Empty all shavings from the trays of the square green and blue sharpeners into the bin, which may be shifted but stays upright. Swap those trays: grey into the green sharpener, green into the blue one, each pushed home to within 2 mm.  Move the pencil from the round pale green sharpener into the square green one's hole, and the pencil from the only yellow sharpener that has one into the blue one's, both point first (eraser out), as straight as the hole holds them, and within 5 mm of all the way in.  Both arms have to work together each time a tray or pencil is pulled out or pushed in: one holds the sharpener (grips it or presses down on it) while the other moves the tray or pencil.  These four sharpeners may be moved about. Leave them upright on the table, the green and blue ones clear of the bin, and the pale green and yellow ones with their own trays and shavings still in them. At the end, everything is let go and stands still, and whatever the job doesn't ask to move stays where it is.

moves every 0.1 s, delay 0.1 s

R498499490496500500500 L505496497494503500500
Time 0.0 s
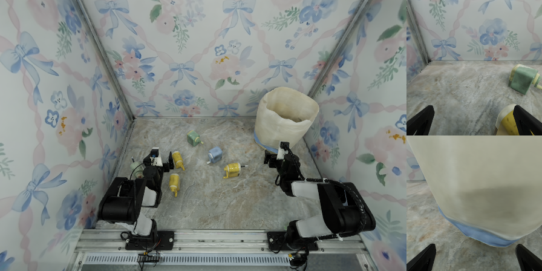C551 R596694382509534594600496492093 L446690376498510599600501501093

R497497480491500499500 L509493494488505500500
R488491465490494500483 L535492494482518501488
R481488455490490501483 L561502496476531501488
R471497439488482501491 L583526496466542505493
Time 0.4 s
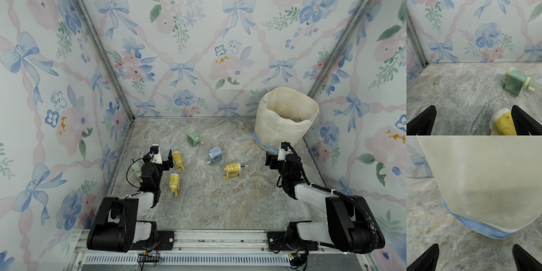C551 R595689376507537593600495495081 L451682376506514599600501494085

R463510427485476501500 L592542492461547509500
R455514425486472500500 L592544489462548513500
R449512430488471498500 L590542486464548516500
R441510439490470497500 L585535488469546519500
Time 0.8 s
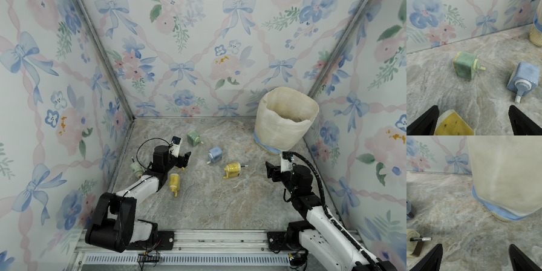C551 R584682357486538591599498516077 L478687378544544578587500451081

R439508446491471497500 L580528491475544519500
R435506452492471496500 L564516497485535515500
R435496458496472498500 L548507500492526511500
R432486465499474500500 L525504496496516506500
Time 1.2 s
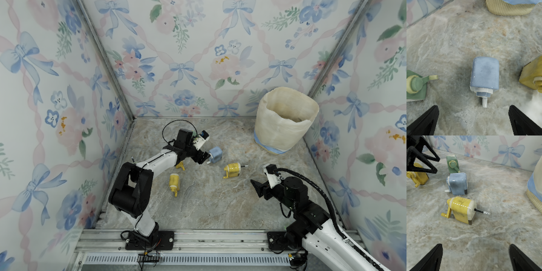C551 R560684338453545576584498554077 L503692381560566545561499421081

R429483472500475501500 L511502495497509503500
R428485479500477501500 L504503493498505502500
R429483486500479502500 L503502495498504501500
R444481493501485504500 L504500497499503500500
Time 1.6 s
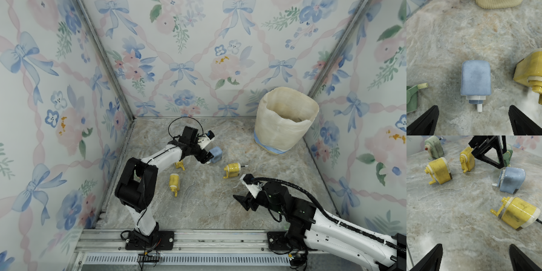C551 R537687326435554553562498579077 L507693381560570539555500416081

R456479497502489505500 L504499498499503500500
R474477500504494507500 L504499499
R483477501504496507500 L504499499
R490480502504498506500 L502500498
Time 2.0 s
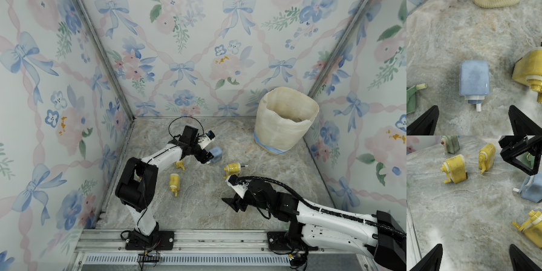C551 R526687324431557545554499584077 L507693380560570538553499415081

R492482502503498505500
R492482502503498505500
R492483502503498505500
R494485502503499504500
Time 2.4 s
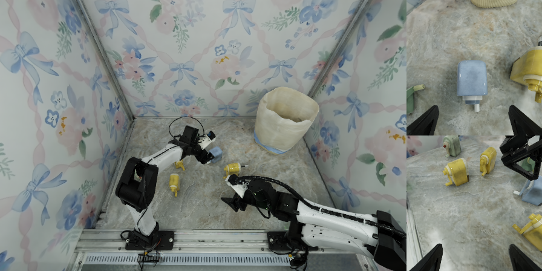C551 R525686325430555544553499585077 L508693380561570537552499415081

R496491501502499503500
R498496500
hold
hold
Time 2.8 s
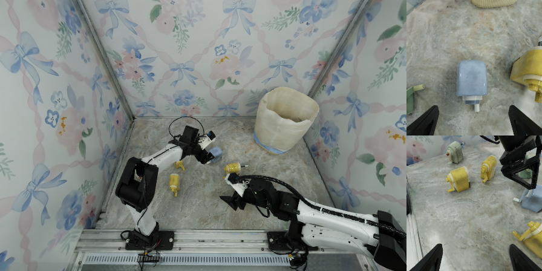C551 R524683325428552545552499585077 L508693380561570537552499415081

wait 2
L506499507501498499500
L512498513502496499500
L515506516502497498500
L515514516503497498500
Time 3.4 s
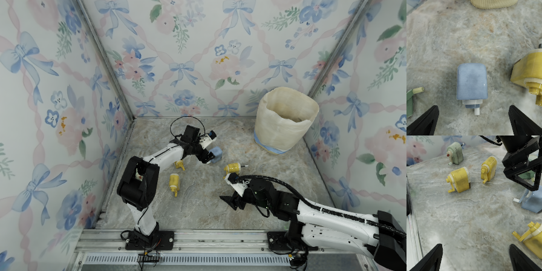C551 R523683325427552545552499585077 L511693381562570537552499415081

L512523515502497499500
L511527514502497499500
L510529510501497500500
L508529507500497501500
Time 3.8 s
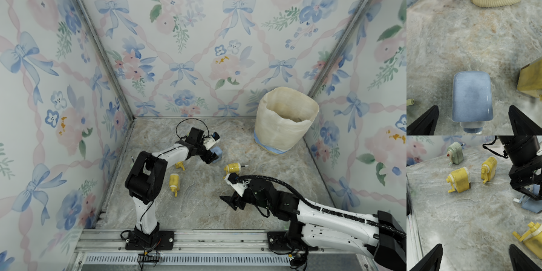C551 R523682325427552545552499585077 L515702384562569537552499414081

L504520505500496501500
L500512503500496501500
L498505503500496500500
L497504502500497500500
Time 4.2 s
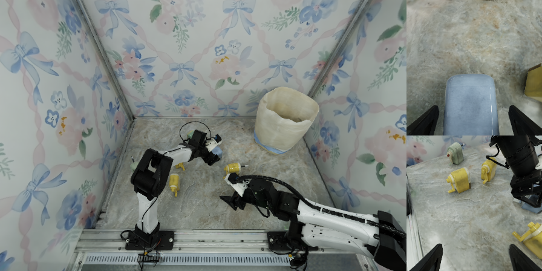C551 R523682325427552545552499586077 L516706385561570537552499415081

L497505501
L497505501
L497505500
L497505499
